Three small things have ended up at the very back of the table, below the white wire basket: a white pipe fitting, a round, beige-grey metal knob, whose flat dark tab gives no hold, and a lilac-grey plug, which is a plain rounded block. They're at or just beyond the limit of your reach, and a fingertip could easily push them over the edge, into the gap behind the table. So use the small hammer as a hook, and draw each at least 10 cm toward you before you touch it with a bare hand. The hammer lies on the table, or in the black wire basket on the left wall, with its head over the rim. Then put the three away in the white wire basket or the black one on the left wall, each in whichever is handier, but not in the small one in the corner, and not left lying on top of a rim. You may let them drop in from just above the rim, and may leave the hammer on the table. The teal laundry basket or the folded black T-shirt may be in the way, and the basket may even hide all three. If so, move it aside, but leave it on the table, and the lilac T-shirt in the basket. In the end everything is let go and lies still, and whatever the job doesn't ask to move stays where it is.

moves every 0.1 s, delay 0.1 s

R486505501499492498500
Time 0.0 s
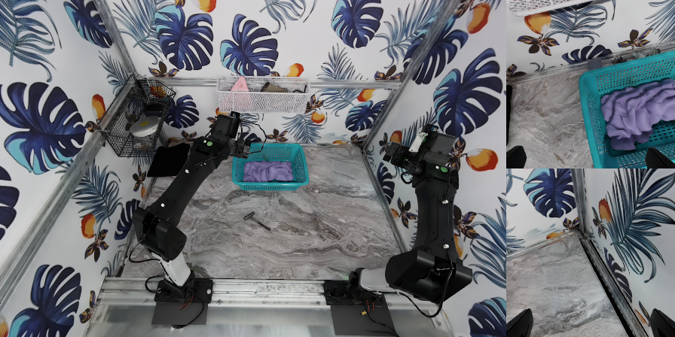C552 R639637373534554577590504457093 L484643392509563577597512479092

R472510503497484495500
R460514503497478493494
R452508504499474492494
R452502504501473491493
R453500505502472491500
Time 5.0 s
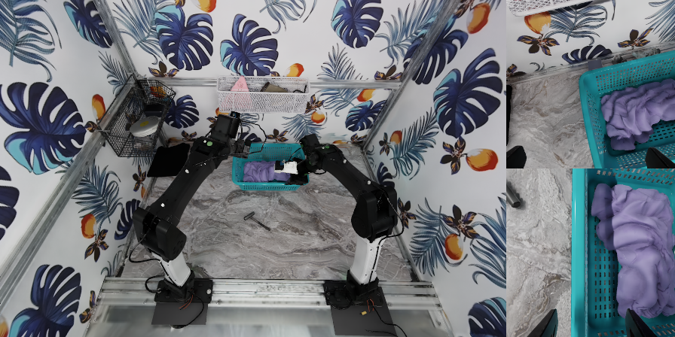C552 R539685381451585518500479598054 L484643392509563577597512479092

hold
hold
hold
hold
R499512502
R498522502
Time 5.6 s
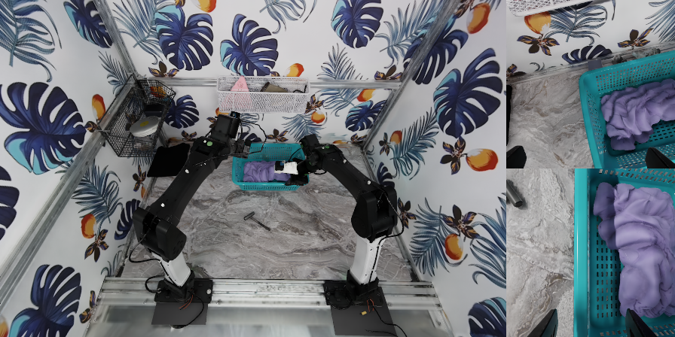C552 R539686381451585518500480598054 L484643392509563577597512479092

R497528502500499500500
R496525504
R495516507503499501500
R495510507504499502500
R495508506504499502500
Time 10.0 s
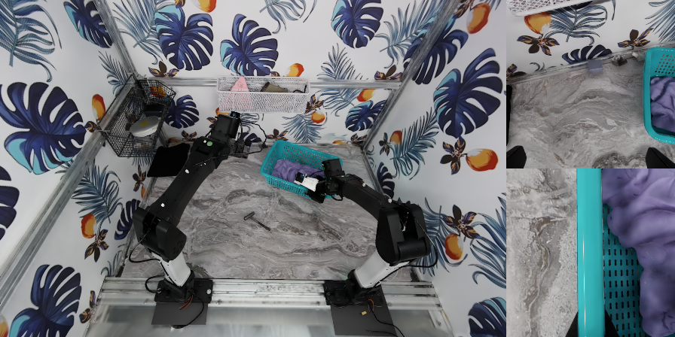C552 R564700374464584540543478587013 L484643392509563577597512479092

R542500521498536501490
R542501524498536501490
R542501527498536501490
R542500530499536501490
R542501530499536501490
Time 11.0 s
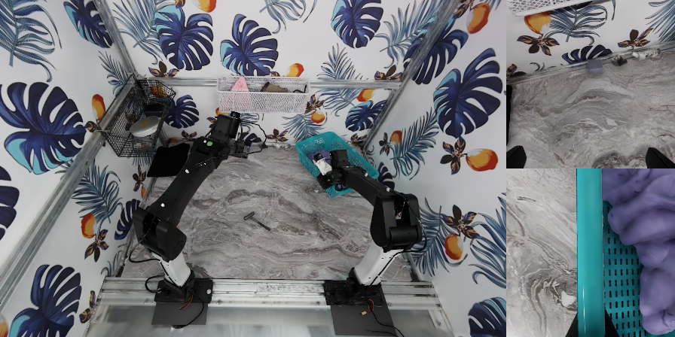C552 R587700393496585553588478541013 L484643392509563577597512479092

R534500517500528501490
R528500511500522501490
R525500509500519501490
R523500508500517501490
R523500509500517501490
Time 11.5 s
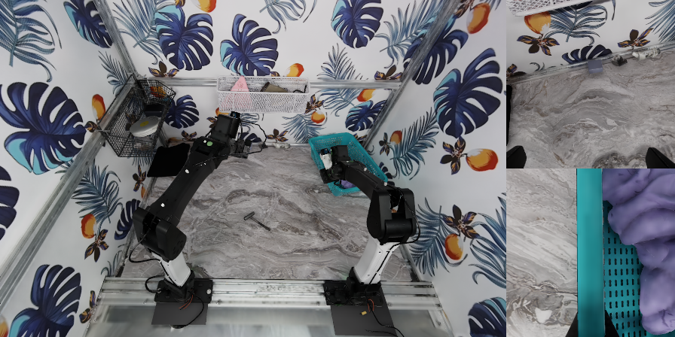C552 R593700398507585552595478522013 L484643392509563577597512479092

R523501509500516501490
R523501508501516501490
R523501507501516501490
R522501507501516501490
R519500506501514501490
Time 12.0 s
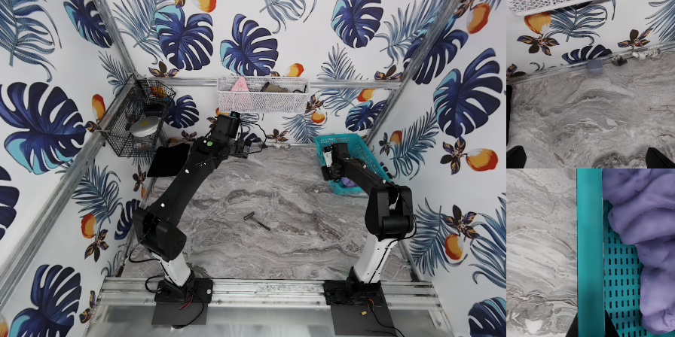C552 R597700400512585551597478513013 L484643392509563577597512479092

R517500505501511501490
R515500503501509501490
R514500503501509501490
R514500503501509501490
R514500503501509501490
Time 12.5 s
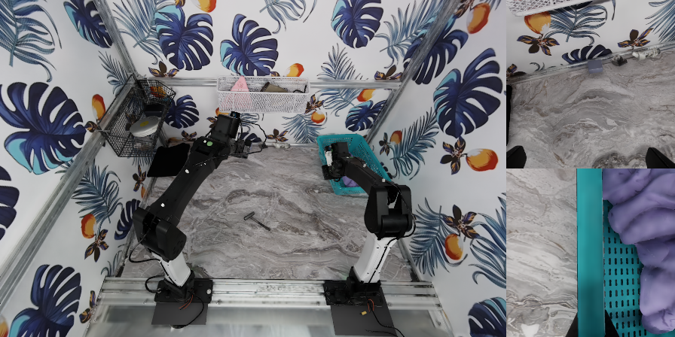C552 R598700401514585550597478510013 L484643392509563577597512479092

R512500503501507501490
R508501502501505501490
R503500502
R499500502
R497500502
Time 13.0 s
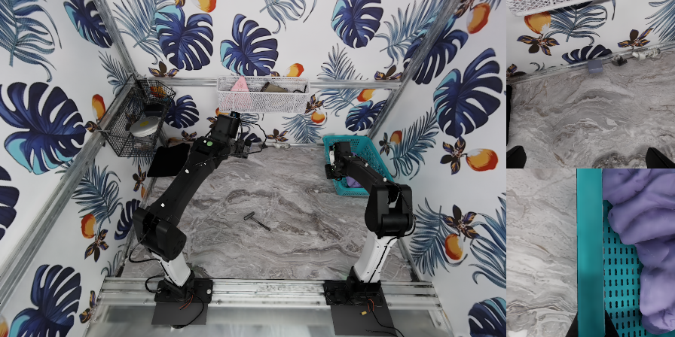C552 R602700401518585549598478502013 L484643392509563577597512479092

R497499502
R497500502
R497499502
R497500502
R497499501
R497500501
R497500501
R497500501
R497500501
R498500501
R498500501
R498500501
R498500501
R498500501
R498500501501499501534
R498500501501499501534
R500500500500499499525
R505501496498499495500
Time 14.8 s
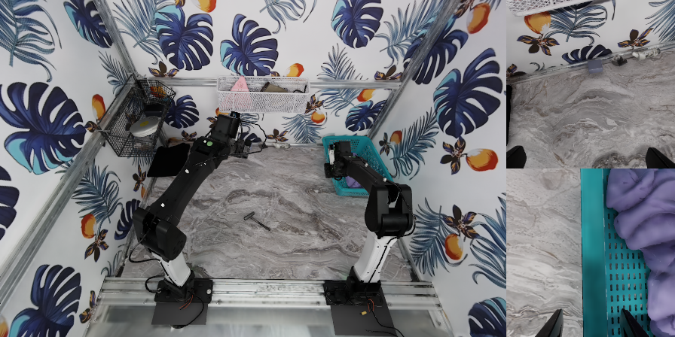C552 R600700402513585551599484501045 L484643392509563577597512479092

R507502495497499494500
R507502495497499494500
R506478493497499494500
R504455492497499496500
R501431493499500497500
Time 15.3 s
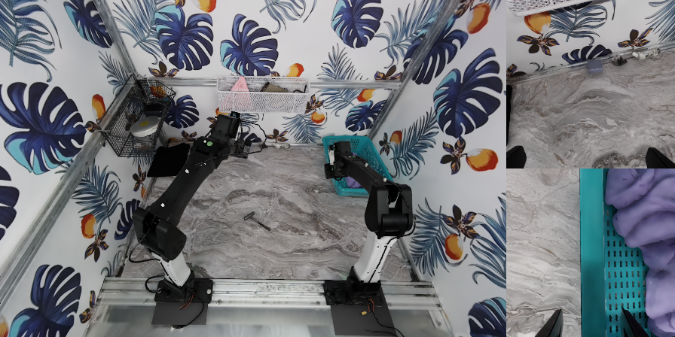C552 R601699401515586549598482502046 L484643392509563577597512479092

R500414495
R490430481503496500500
R478450468503492502500
R475471466502491503500
R470486469503489505500
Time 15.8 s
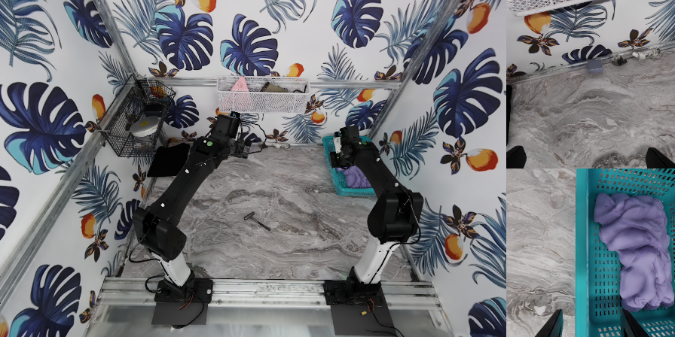C552 R599678398515584552598480504046 L484643392509563577597512479092

R467495472505487506500
R463500472507486507500
R469490484509488506500
R468484488512488507500
R467485488513488508500
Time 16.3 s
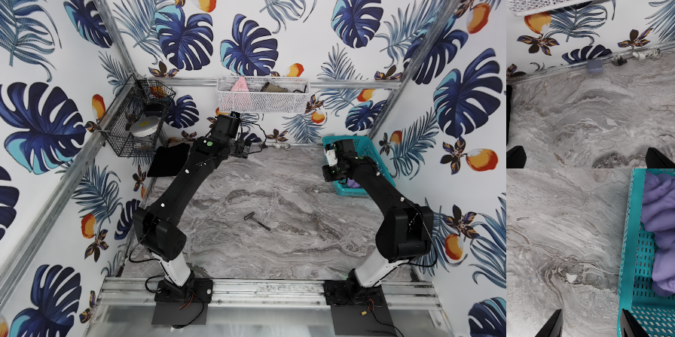C552 R587682386503585552597486518046 L484643392509563577597512479092

R462491480512486509500
R469487487511488507500
R468486489512488508500
R467487487512488508500
R461492479512486509500
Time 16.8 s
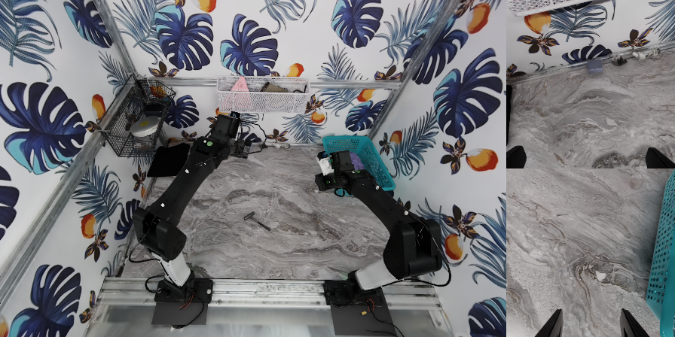C552 R577685378490581557595491530046 L484643392509563577597512479092

R468487486511488508500
R468486488511489508500
R467487487512488509500
R461492479512486509500
R469489484510489508500
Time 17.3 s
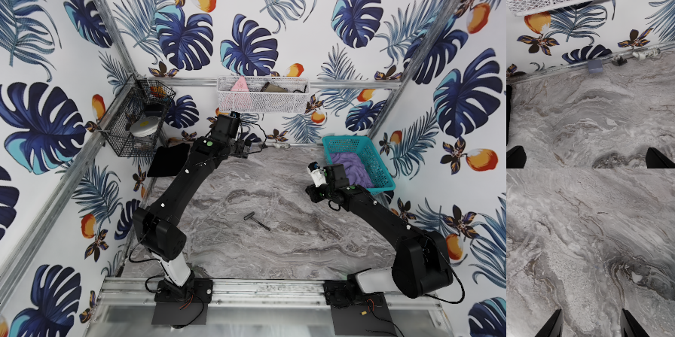C552 R565689369476577559590495543046 L484643392509563577597512479092

R468486487511489509500
R466486487512488510500
R461491479512486511500
R469489485510489509500
R468486486510490510500
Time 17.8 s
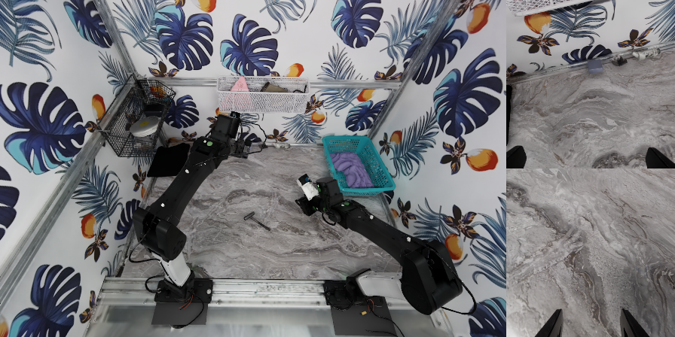C552 R553693359462572558582498557046 L484643392509563577597512479092

R466485486511489511500
R460490478511487512500
R469488484509490511500
R468486486510490511500
R466484485511490512500
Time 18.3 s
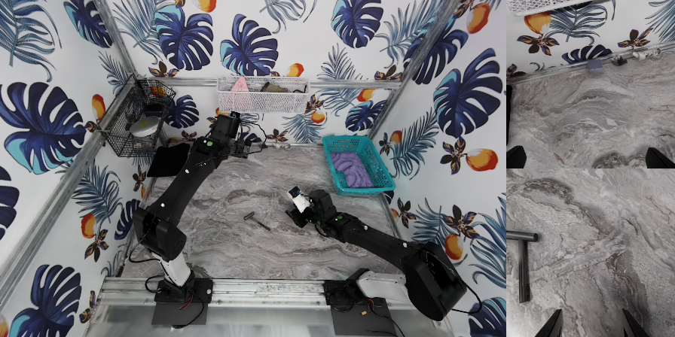C552 R542696351449566556574499568046 L484643392509563577597512479092

R460488478511487513500
R469487485509491511500
R469487487510490512496
R467490487510489513500
R466497482509487513500
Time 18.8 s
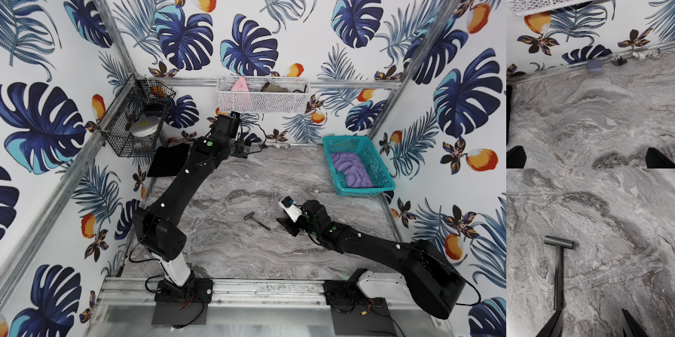C552 R532698343437557553564499577043 L484643392509563577597512479092

R474493488507490511500
R480492496507494510500
R484492500507497509500
R487500499505498507500
R490502498504499506500
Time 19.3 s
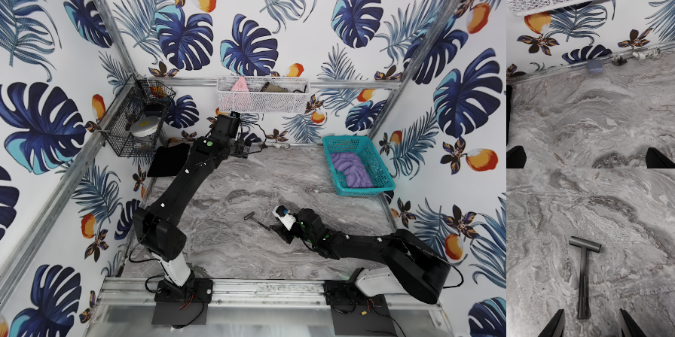C552 R525704338429552548556499583042 L484643392509563577597512479092

R491497501504500506500
R491494502504500506500
R492493503504500506500
R492495502503500505500
R493497501503500505500
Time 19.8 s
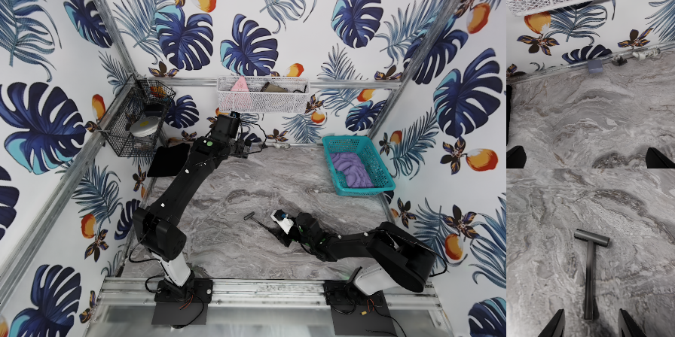C552 R524708337428551548555500583042 L484643392509563577597512479092

R493496501503500505500
R494494502503500505500
R494490502503500505500
R494488502503500505500
R495489502502500504500
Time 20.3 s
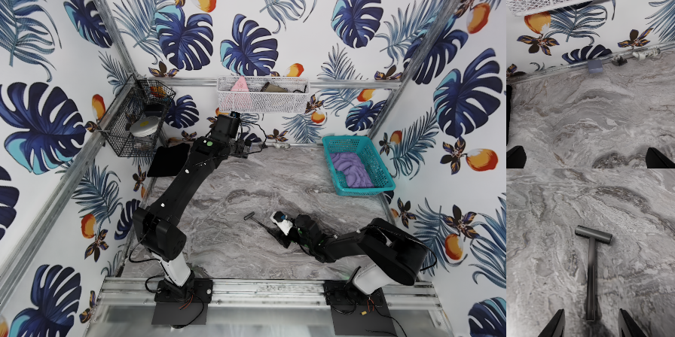C552 R523710337428550548555500584042 L484643392509563577597512479092

R495490501502500504500
R496491501502500503500
R496491501502500503500
R497493501
R498494501
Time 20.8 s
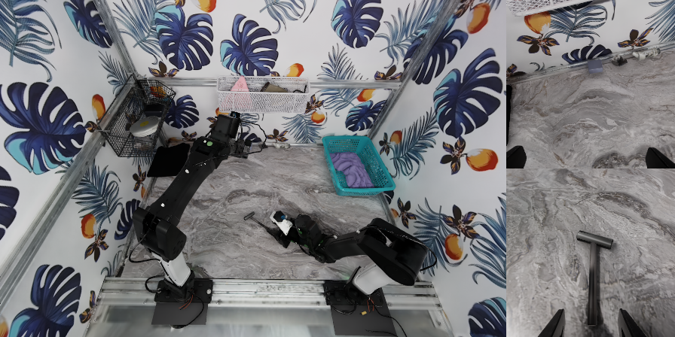C552 R522709337427548548555500584042 L484643392509563577597512479092

R499495501
R499496501
R500497501
R500498501
hold
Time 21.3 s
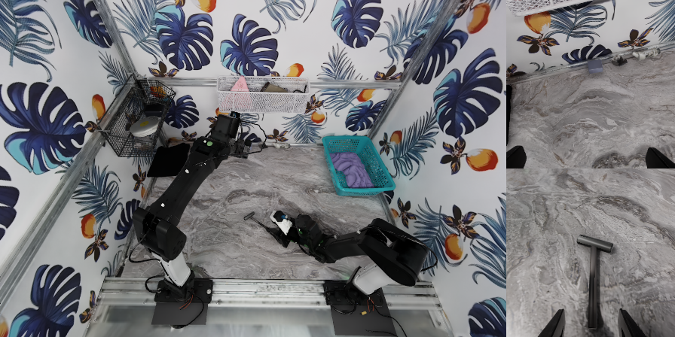C552 R522708337426547549555500584042 L484643392509563577597512479092

hold
hold
R496509503500501500488
R493515506500502500488
R491521507500502500493
R490520507
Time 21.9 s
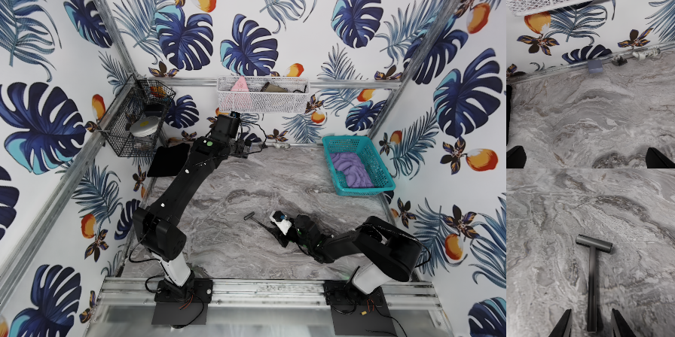C552 R521711337427547549555500583031 L484643392509563577597512479092

R489511508501502502500
R490502507502501502500
R493502505
R495506504
R497512502
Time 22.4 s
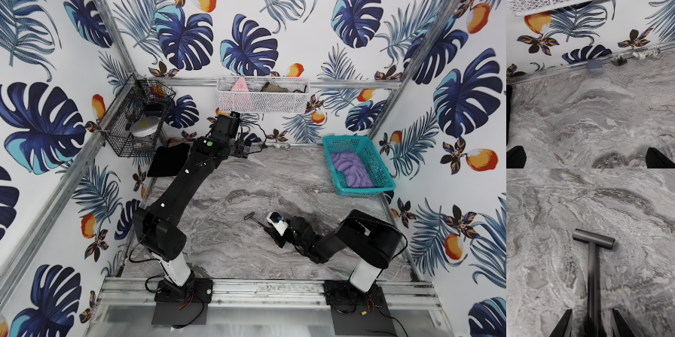C552 R519714339427546550557499582030 L484643392509563577597512479092

R497514501
R497512502
R497509502
R497507501
R497505501
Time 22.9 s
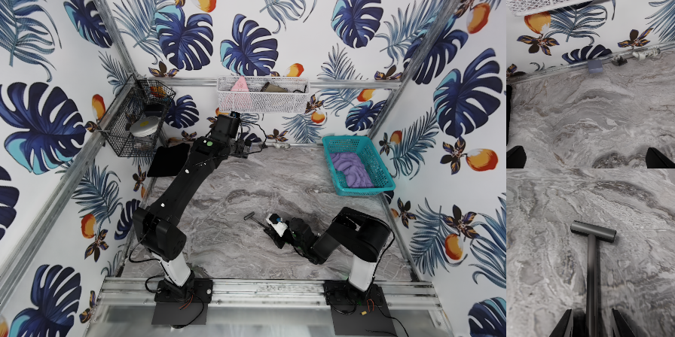C552 R519718339427546550557499582030 L484643392509563577597512479092

R498505501
R498506500
R499507500
R499507500
R499506500
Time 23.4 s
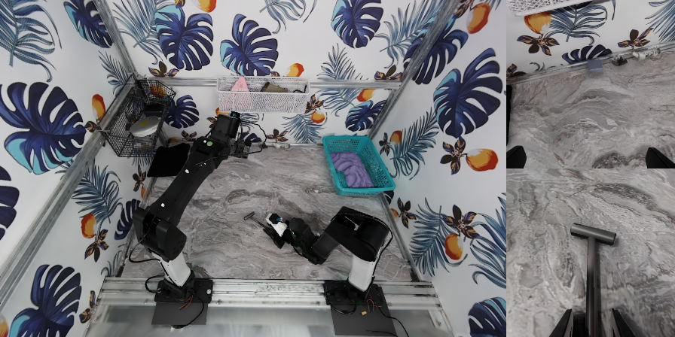C552 R518718340427545551557499582030 L484643392509563577597512479092

R500505499
R501505498
R502505498
R502505498
R502504498
R502504498
R502504498
R502504498
R502504498
R501504498
R502504498
R502504498
R502504498
R501504498
R501504499
R501504499
R502504499
R501504499
R501504499499500499469
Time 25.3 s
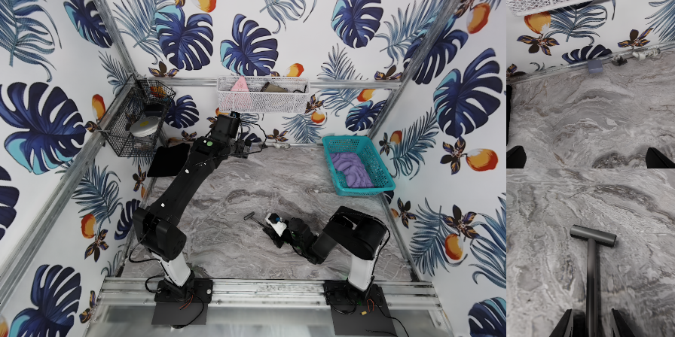C552 R518718340427545551557499582030 L484643392509563577597512479092

R501504499499500499469
R503504501499501499489
R503503501499501499491
R503504501499501499491
R503503501499501499491
R503503501
R502503500
R502484500
R501465500
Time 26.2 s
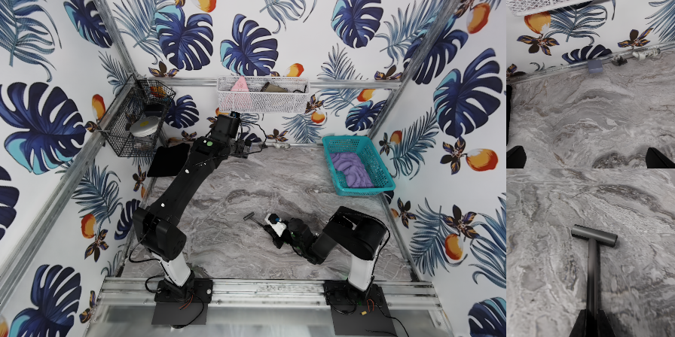C552 R517718339426545550556500583009 L484643392509563577597512479092

R501447500
R497433502502500502491
R491439508506500506491
R487450511508500509491
R488465510508500509491
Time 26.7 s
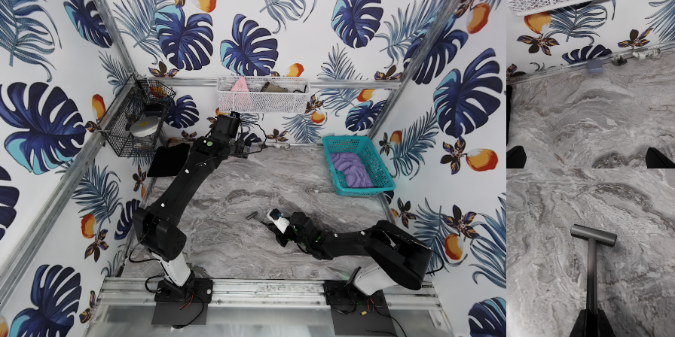C552 R521709337431555547557501582009 L484643392509563577597512479092

R488467510508500510491
R485460513510500513491
R483457514512500514491
R483457515512500514491
R483458514511500514491
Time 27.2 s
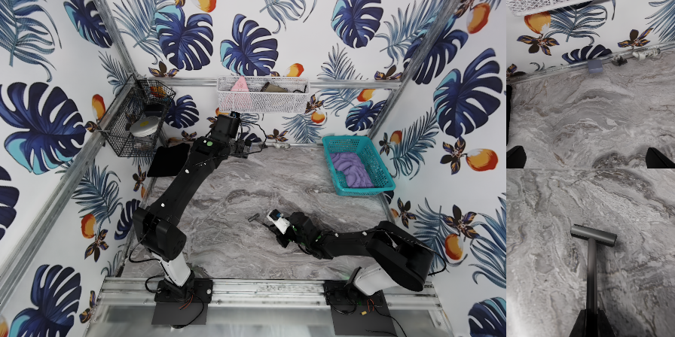C552 R522710336434559546557501582009 L484643392509563577597512479092

R485462513510500513491
R489472509508500510491
R493483505506500507491
R496490503504499504491
R497495501502499502491
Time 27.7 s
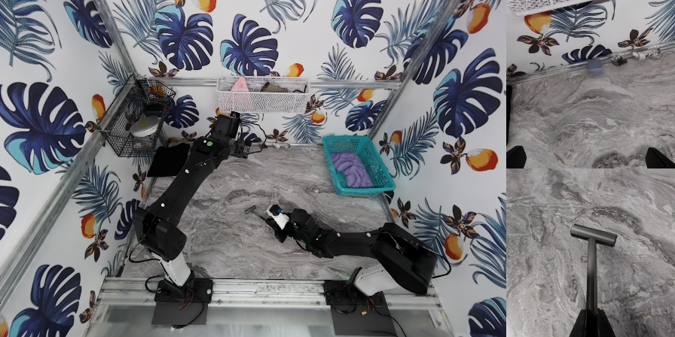C552 R519701340428548551558500582009 L484643392509563577597512479092

hold
hold
hold
R500502499
R500502499
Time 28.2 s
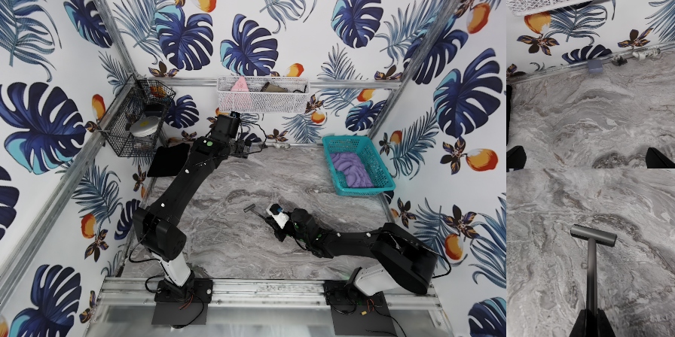C552 R518700340427546551558500582009 L484643392509563577597512479092

R501502500
R501502500
R501502500
R501502500
R501502500
R501502500
R500502499
R505500514499503499491
R510499528498506499491
R514497541498508499491
R511500532498506499491
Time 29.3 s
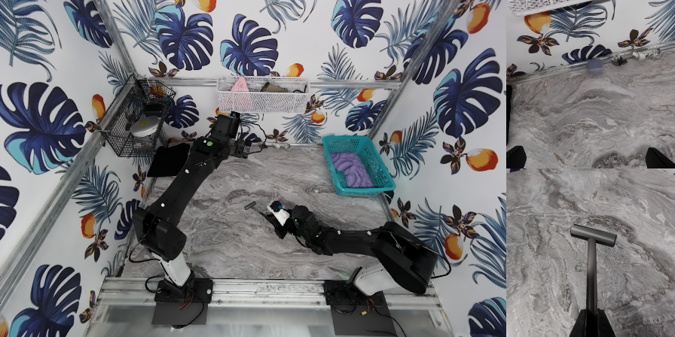C552 R519699345429546553560500580009 L484643392509563577597512479092

R511504528497504498491
R511505528496504498491
R512504536495505498491
R511503529496505498491
R510503528496505498491
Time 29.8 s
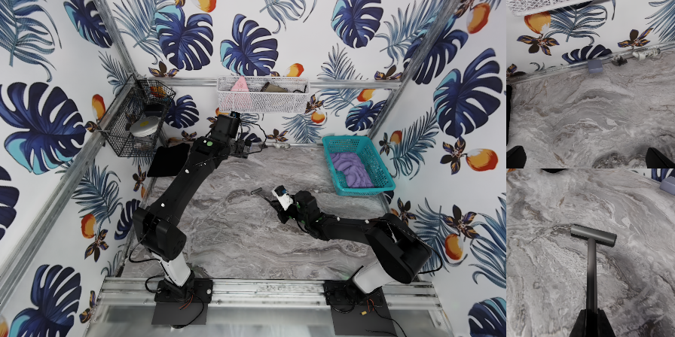C552 R525697360434547559567501574009 L484643392509563577597512479092

R511505529496504498491
R513505537495505498491
R513506529496505498491
R512505528496505498491
R511506529495505498491
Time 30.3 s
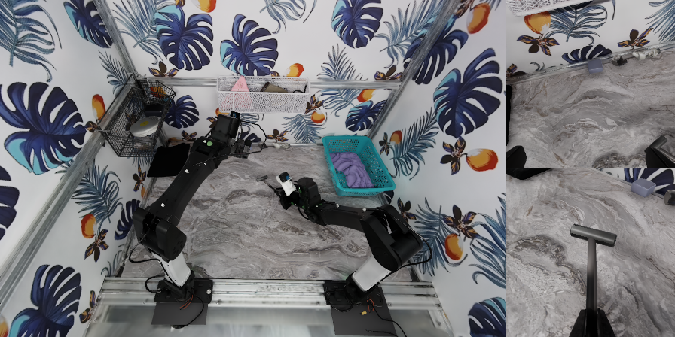C552 R530695373440548563573502568009 L484643392509563577597512479092

R513505537495506498491
R513505529496505498491
R513506528496506498491
R512507530495506498491
R514507538494507498491
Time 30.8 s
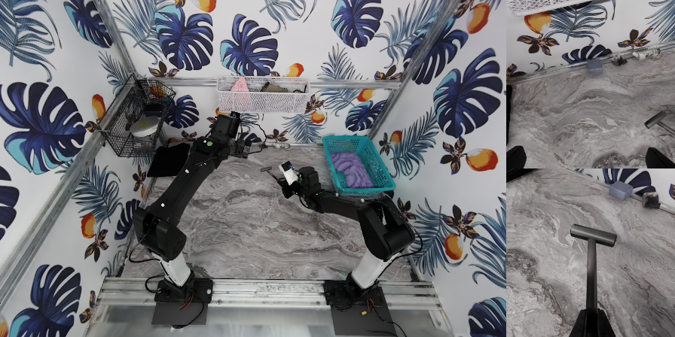C552 R533694386444550566577503563009 L484643392509563577597512479092

R514507530495506498491
R515507529495506498491
R514509529494506498491
R515508538494508498491
R515509529495507499491
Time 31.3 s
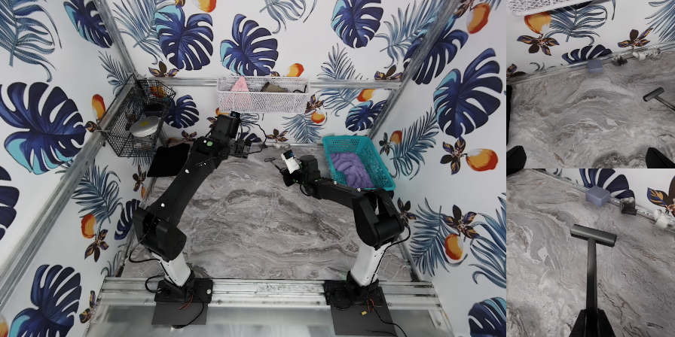C552 R537692400450552569582503557009 L484643392509563577597512479092

R516509529495507498491
R516510530494508498491
R518508539494509498491
R516509529494508499491
R518510529493509499491
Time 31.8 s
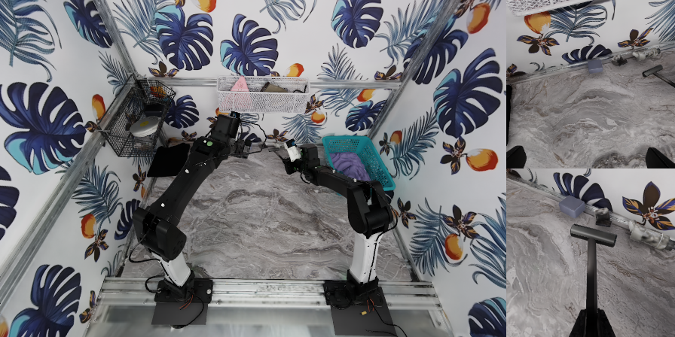C552 R542690414455553572586503551009 L484643392509563577597512479092

R518512531493509499491
R518511539493510498491
R517513528494509498491
R517516528493509498491
R516518530492508499491
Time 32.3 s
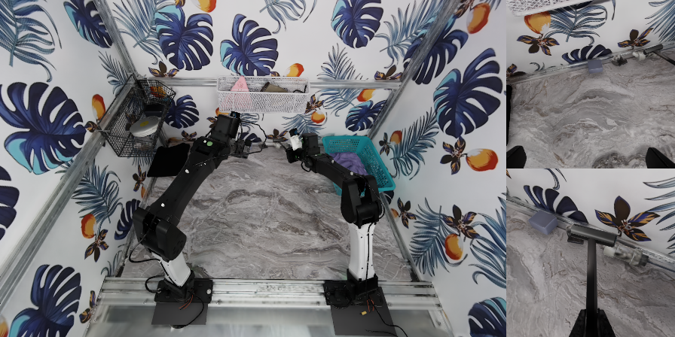C552 R547688428462555574590503544009 L484643392509563577597512479092

R515518537493508499491
R516519528493508499491
R514523520493506499491
R509524517493504499491
R506524518495503499491
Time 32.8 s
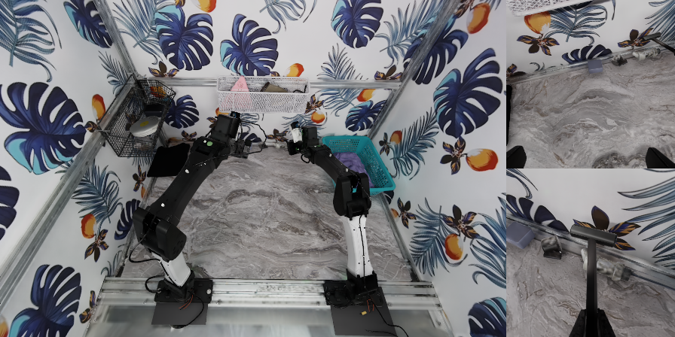C552 R550689440466557575592504539009 L484643392509563577597512479092

R506523515495503499491
R507522511495503499491
R507519510495503499491
R507517509496502499491
R507517509496502500491
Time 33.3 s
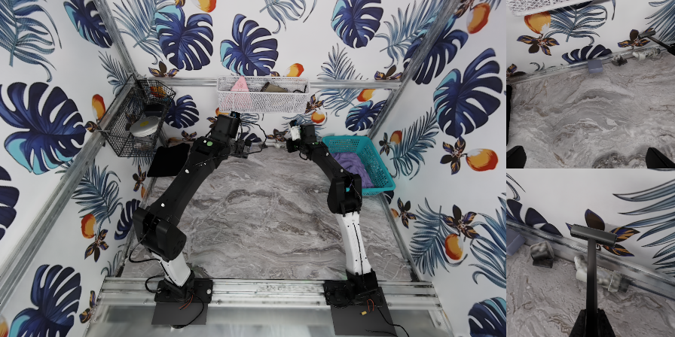C552 R550692447467558575592504538009 L484643392509563577597512479092

R507519508496502499491
R506520508496502499491
R506520504495502499491
R505519501495502499491
R506517499495502500491
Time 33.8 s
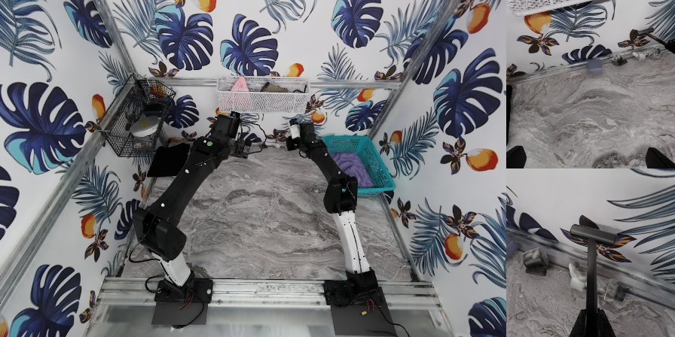C552 R550693450467558575593504538009 L484643392509563577597512479092

R506515500497502500491
R505514501497502500491
R505514501497502500491
R505513501
R504511500
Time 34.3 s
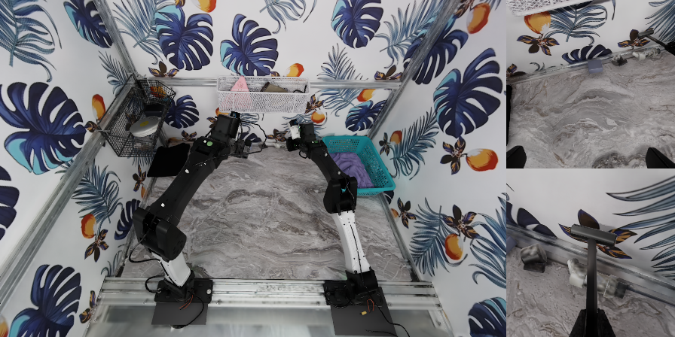C552 R551695450468559574593504537009 L484643392509563577597512479092

R503504500
hold
R500497500
R499497500
R499498500
R499497500
R499498500
R499498500
R499498500
R499498500
R499498500
R499497500
R499498500
R499498500
R500498500
R500498500
R500498500
R499498500
R500506500
R500513501
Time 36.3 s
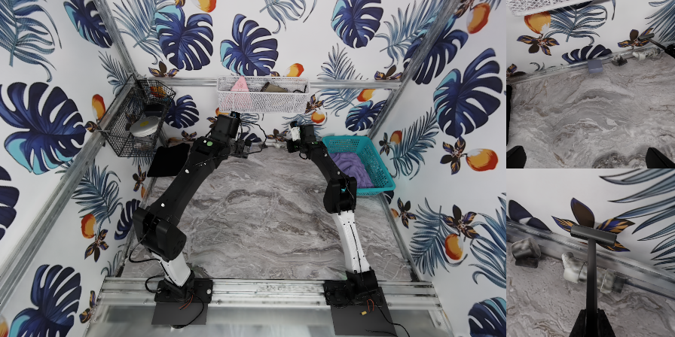C552 R552698450469561573593505535009 L484643392509563577597512479092

R500517500
R500508501
R500502502502500500491
R499499503
R499503502
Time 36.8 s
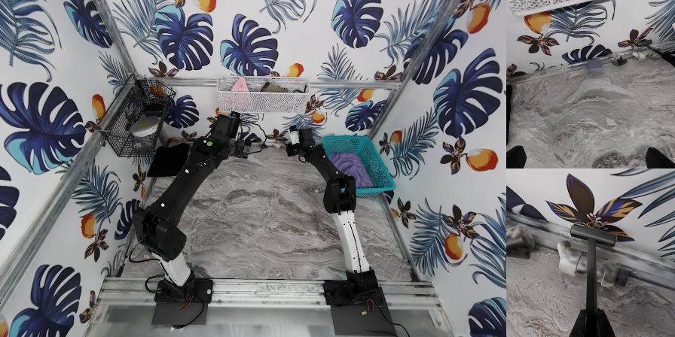C552 R552704449469562572593505535009 L484643392509563577597512479092

R500507501500500500491
R501508501
R500508501
R500509501
R500509501
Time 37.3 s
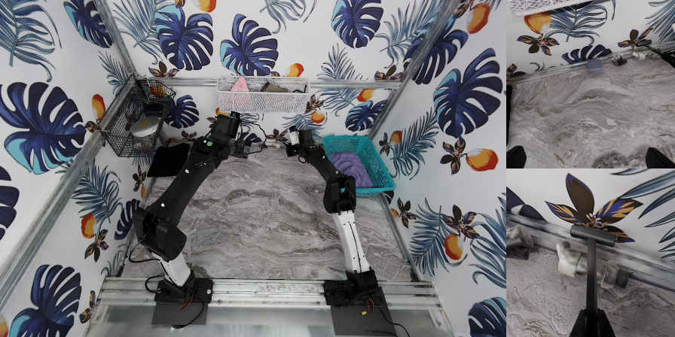C552 R552705450469561573593505535009 L484643392509563577597512479092

R500511500
R500511499
R500512499
R500512499
R500511499
R500511499
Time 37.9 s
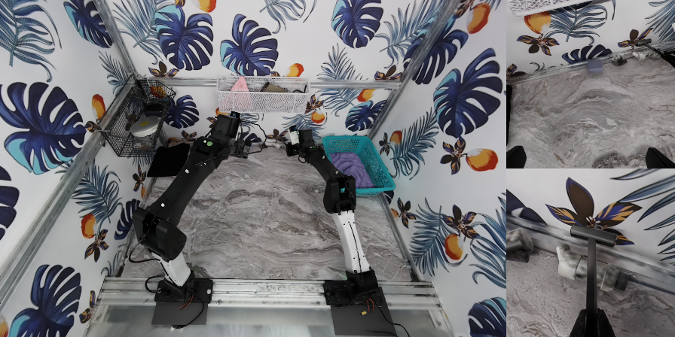C552 R552705450469561573593505535009 L484643392509563577597512479092

R500510499
R500509499
R500508499
R500506499
R500504500
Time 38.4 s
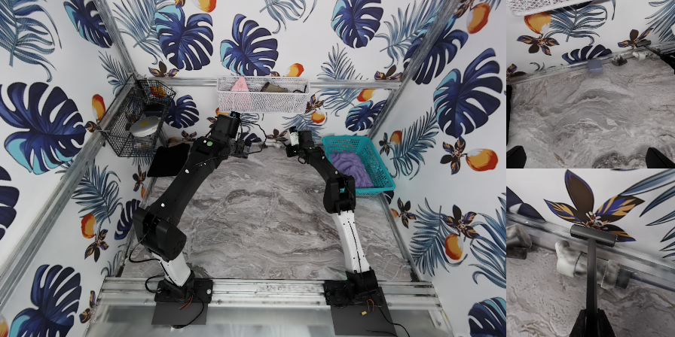C552 R552707450469561573593505535009 L484643392509563577597512479092

hold
hold
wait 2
R500498489498500500491
R499498478497500500491
R499497467494500500491
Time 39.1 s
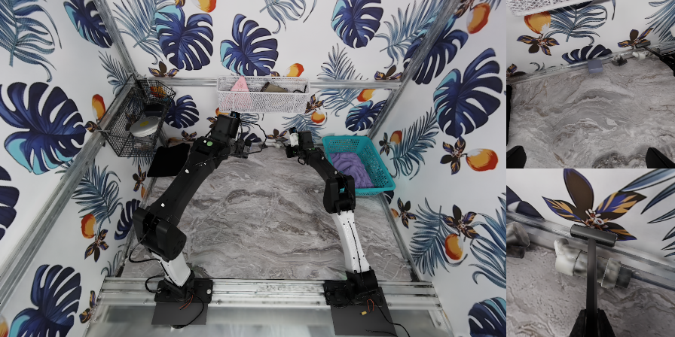C552 R552708450469560573593505535009 L484643392509563577597512479092

R501496460491500499491
R499496459490499499491
R497496458490498499491
R499497456489492499491
R500497455489485499491
